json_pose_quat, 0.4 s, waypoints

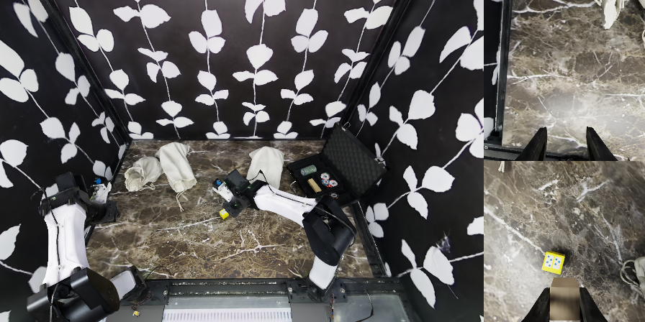R 290 -3 90, 28 36 -89, 79 -61 0, 25. L 212 407 173, 32 4 -95, 14 -99 0, 40. Camera -120 -39 877, 63 -1 -77, -1 -100 1
{"right": {"position": [0.290, -0.003, 0.090], "rotation": [0.103, -0.872, -0.430, -0.210], "gripper": 0.025}, "left": {"position": [0.212, 0.407, 0.173], "rotation": [0.010, -0.984, -0.071, -0.165], "gripper": 0.040}}

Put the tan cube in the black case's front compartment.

{"right": {"position": [0.329, -0.160, 0.111], "rotation": [0.096, -0.899, -0.362, -0.230], "gripper": 0.020}, "left": {"position": [0.212, 0.406, 0.173], "rotation": [0.010, -0.984, -0.071, -0.164], "gripper": 0.041}}
